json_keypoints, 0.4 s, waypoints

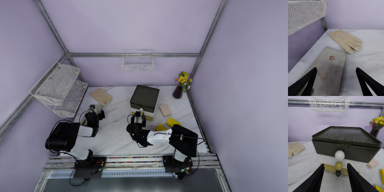R 286 -38 174, 99 -8 -15, -7 -100 1, 54. L 372 344 75, 88 31 -37, 28 -95 -11, 95. Camera -122 -59 891, 63 -2 -77, -2 -100 1
{"right": {"points": [167.2, -28.8, 191.3, 288.3, -1.1, 173.3, 282.8, -74.6, 174.4]}, "left": {"points": [267.0, 307.6, 120.2, 388.4, 289.7, 68.8, 355.7, 399.0, 81.7]}}

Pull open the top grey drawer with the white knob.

{"right": {"points": [199.2, -38.4, 190.0, 320.0, -9.2, 172.4, 315.4, -83.1, 173.4]}, "left": {"points": [267.1, 307.7, 120.3, 388.5, 289.8, 69.1, 355.8, 399.0, 82.0]}}
